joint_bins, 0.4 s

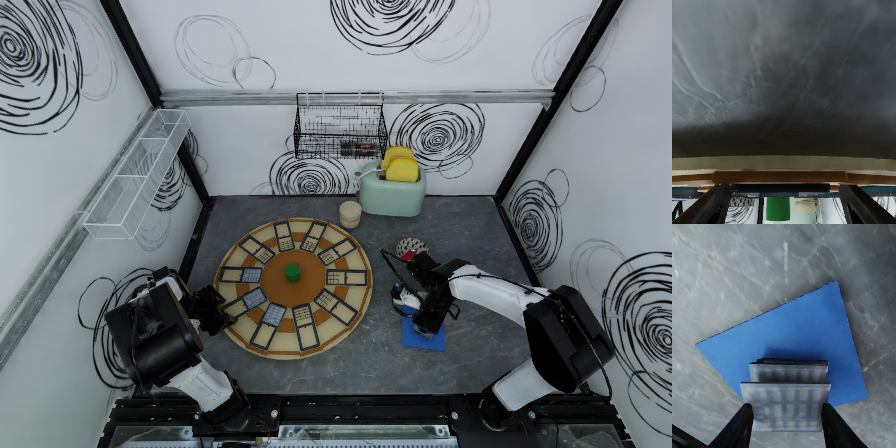R joints 30 91 52 -53 -1 -29, 217 -184 49, -2 -1 -100, 84 -54 -1, 51. L joints 34 94 47 -42 30 -91, 255 384 38, 30 -40 -86, 80 60 0, 74. Camera -123 66 885, 64 0 -77, 0 -100 0

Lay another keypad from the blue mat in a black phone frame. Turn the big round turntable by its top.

128 128 129 127 128 128 123 119 190 211 82 124 181 200
